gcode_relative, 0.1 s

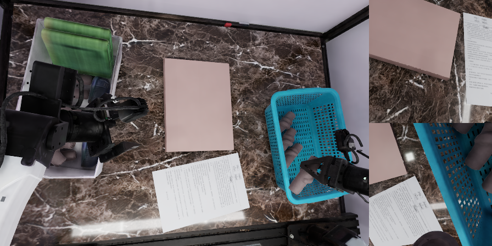R 244 -250 199, 21 31 -93, -28 -89 -35, 43. L 345 217 189, 5 -73 -68, -94 -26 21, 80. Camera 289 202 702, 13 -22 -97, -2 -98 22

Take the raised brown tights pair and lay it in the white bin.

T1 G91 G1 X3.7 Y11.3 Z2.1 A0.4 B-2.0 C2.6 S0.0
T2 G91 G1 X-2.7 Y-6.7 Z-0.3 A-1.8 B0.8 C1.0 S80.1
